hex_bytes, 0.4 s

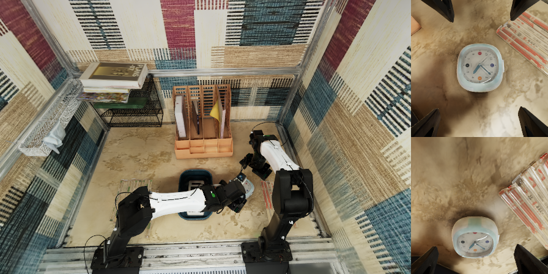R 224 816 435, 0 100 -2, 73 -1 -69, 91. L 122 819 335, 44 77 47, 72 0 -69, 90. Camera 915, -1 77 63, 100 1 0

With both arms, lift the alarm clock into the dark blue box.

7CB7CE8CB82A6C27FB0007F07E88EB80E80B7EF002
